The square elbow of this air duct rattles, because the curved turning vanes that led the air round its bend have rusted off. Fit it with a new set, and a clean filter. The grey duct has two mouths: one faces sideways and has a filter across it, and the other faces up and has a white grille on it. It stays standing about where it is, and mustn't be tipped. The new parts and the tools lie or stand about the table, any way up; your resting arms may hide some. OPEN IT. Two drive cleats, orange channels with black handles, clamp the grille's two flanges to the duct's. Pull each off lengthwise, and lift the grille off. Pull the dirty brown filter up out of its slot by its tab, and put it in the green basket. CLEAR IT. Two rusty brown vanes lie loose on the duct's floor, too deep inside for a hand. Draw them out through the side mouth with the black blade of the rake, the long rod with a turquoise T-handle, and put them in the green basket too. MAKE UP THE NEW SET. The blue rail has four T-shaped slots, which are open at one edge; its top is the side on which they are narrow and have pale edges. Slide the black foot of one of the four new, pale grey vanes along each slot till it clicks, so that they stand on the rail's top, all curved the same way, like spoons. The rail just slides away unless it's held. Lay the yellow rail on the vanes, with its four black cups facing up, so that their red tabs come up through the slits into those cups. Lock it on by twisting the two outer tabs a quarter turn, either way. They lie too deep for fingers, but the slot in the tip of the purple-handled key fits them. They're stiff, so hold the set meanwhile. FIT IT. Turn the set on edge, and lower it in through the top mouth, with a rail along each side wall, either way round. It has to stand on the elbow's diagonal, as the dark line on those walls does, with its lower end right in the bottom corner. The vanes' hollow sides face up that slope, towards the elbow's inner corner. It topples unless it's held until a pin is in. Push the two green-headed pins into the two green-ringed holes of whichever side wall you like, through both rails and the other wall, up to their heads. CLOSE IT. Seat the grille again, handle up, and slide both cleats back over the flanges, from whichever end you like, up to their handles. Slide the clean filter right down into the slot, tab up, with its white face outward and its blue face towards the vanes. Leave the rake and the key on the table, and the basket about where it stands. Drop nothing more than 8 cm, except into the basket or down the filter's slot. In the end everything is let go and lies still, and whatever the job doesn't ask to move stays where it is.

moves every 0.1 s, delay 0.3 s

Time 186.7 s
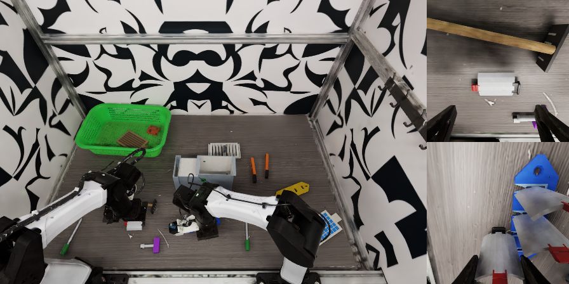C552 R493712317501600500481500598044 L427711327501600499600499503087

R498500515
R498500516
R498500516
R499501514
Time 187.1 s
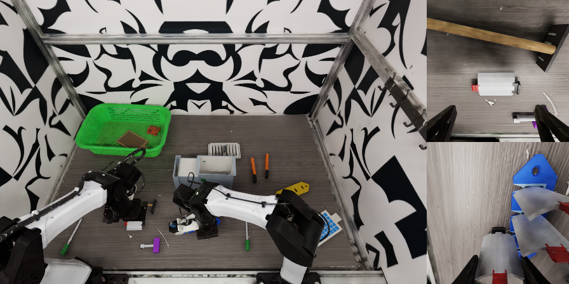C552 R493712318501600499482501598044 L427711327501600499600499503087

R499501512
R500501510
R500501510
R500501510
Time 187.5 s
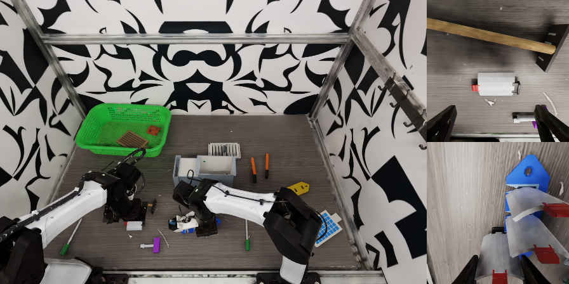C552 R493712320500600499482501598044 L427711327501600499600499503087

R500501510
R500501509
R500500507
R500501505
R500500505
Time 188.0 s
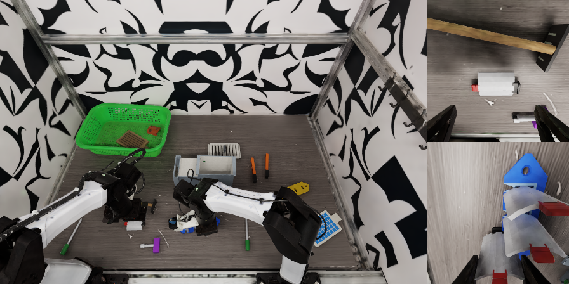C552 R493712321500600499482501598044 L427711327501600499600499503087

R500501504
R500501503
R500501503
R501500503
